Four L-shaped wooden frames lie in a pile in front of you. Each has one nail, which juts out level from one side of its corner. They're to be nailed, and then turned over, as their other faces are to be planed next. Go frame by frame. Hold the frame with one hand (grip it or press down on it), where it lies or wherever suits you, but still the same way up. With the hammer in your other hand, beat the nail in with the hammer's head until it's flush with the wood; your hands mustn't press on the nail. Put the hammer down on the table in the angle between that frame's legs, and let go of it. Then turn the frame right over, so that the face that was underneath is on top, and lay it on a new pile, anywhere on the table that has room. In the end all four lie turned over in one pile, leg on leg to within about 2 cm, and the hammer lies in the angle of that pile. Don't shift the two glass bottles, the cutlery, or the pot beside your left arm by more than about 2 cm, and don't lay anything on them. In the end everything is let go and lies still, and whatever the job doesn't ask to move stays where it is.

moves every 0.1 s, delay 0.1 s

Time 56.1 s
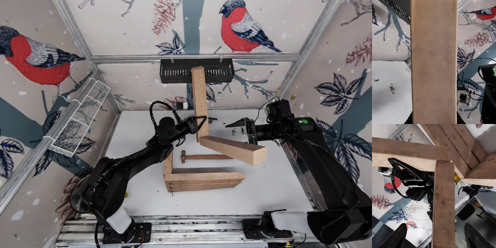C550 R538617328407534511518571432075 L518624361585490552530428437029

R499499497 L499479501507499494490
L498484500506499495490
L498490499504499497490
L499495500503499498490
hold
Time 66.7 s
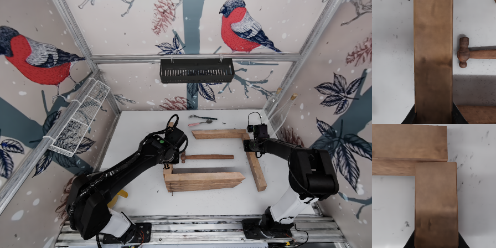C550 R592695366505586551600494502034 L475667331492594534600507503034

R502510498499501499518 L501501504
R502509498499501499516 L501501504
R502514489494500499500 L501501504
R502504483490500498500 L501501504
R502491481489500498500 L501501504
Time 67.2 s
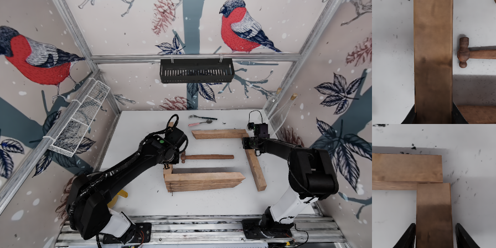C550 R592692371504581558600494501051 L475667331492594534600507503034

R500477480490498498500 L501501504
R497465479492495498500 L501501504
R495465476492493497500 L501501504
R491470471491489497500 L501501504
R488475467489487496500 L501501504
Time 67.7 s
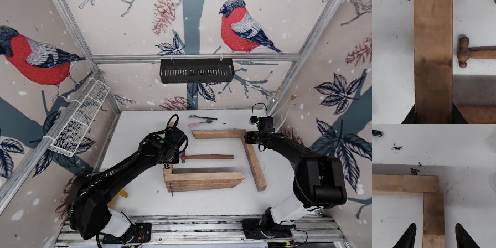C550 R591675371502578562600494504051 L475667331492594534600507503034

R487478466489485496500 L501501504
R479481466490481496500 L501501504
R472485465491478497500 L501501504
R476496467490481497500 L501501504
R471507471489480498500 L501501504
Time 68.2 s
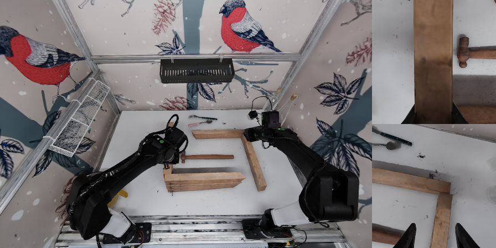C550 R582662367490577563597492524051 L475667331492594534600507503034

R467515474489479498500 L501501504
R459519474490475499515 L501501504
R457520474490474500515 L501501504
R458522474490474500508 L501501504
R458525474490474499500 L501501504
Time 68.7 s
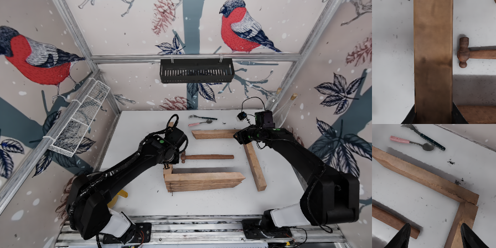C550 R566662364472576559587494549065 L475667331492594534600507503034

R457528474490473499500 L501501504
R457528475491473499500 L501501504
R458526476492474499500 L501501504
R459524477493474500500 L501501504
R459522478493474500500 L501501504
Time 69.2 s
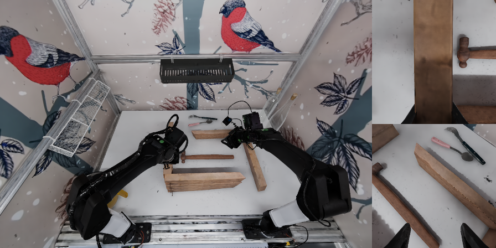C550 R548666360453576545567497574065 L475667331492594534600507503034

R459521479494474500500 L501501504
R459520479494474500500 L501501504
R459521477494473500500 L501501504
R460521477494474500500 L501501504
R461522476494474500500 L501501504
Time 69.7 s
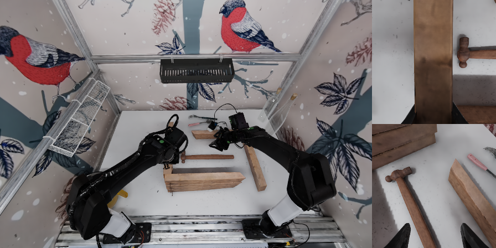C550 R530669357439573530541498591065 L475667331492594534600507503034

R461522475494474500500 L501501504
R463522475495474499500 L501501504
R477520477494481498500 L501501504
R482521477493483497500 L501501504
R485521477492485497500 L501501504
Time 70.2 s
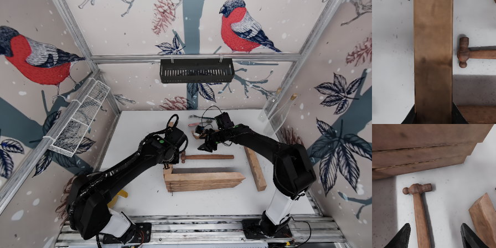C550 R514671355430569515516495599065 L475667331492594534600507503034

R484522478492485496500 L501501504
R488523476491487496500 L501501504
R496526477490490495500 L501501504
R501528479490492494500 L501501504
R503529480490494494500 L501501504
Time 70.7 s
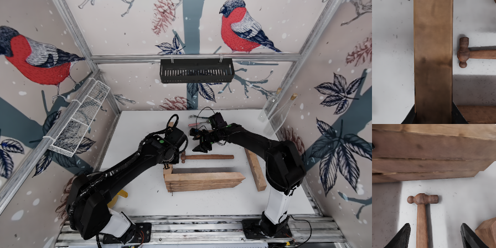C550 R507673354427568508504493600065 L475667331492594534600507503034

R503528481490494494500 L501501504
R503527481491495495500 L501501504
R503527482491495495500 L501501504
R503527482491495495500 L501501504
R505527481491496494500 L501501504
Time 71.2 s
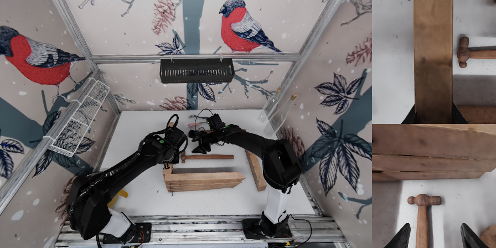C550 R505676353426567506501493600065 L475667331492594534600507503034

R506526481490496494500 L501501504
R507524481490497494500 L501501504
R508524481490497493500 L501501504
R508524481490497493500 L501501504
R508524481490497493500 L501501504
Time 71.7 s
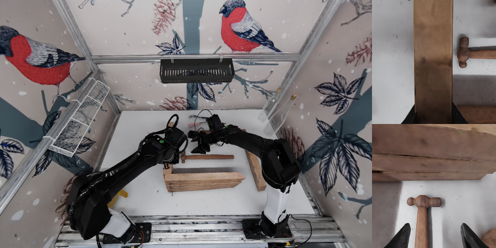C550 R505677353426567505500492600065 L475667331492594534600507503034

R509522481490498494500 L501501504
R508516483491499495500 L501501504
R507510487493499496500 L501501504
R505505492495499497500 L501501504
R503503495497500498500 L501501504
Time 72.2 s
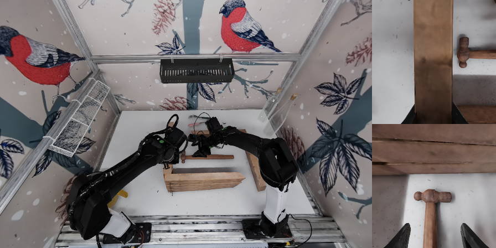C550 R507682349430571498498500600065 L475667331493594534600507503034

R501501498 L501501504
R500498501 L501501504
R499498501 L501501504
R499498501 L501501504
R499498501 L501501504
R500498502 L501501504
R500498502 L501501504
R500498502 L501501504
R500498502 L501501504
R500498502 L501501504
R500498502 L501501504
R500498502 L501501504
R500498502 L501501504
R500498502 L501501504
R499512503501499500500 L501501504
R498526503 L501501504
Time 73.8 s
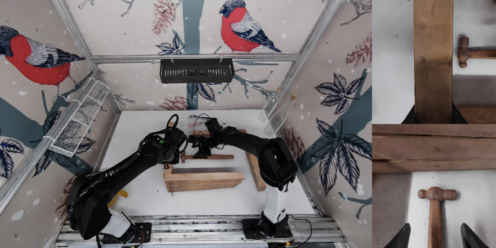C550 R507683348430571497498502600065 L475667331493594534600507503034

R499539502 L501501504
R501550499 L501501504
R501544498 L501501504
R500532500 L501501504
R499517501502499500494 L501501504
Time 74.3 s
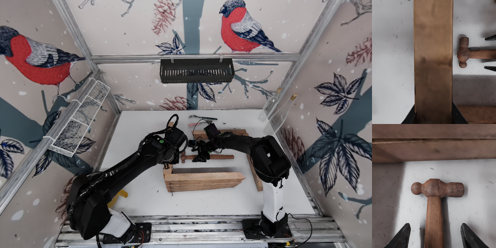C550 R506695348430572497498502600065 L475667331493594534600507503034

R500511500501499500494 L501501504
R501511499500499500491 L501501504
R502512497499499499494 L501501504
R503512496499499499491 L501501504
R503513495498499498494 L501501504
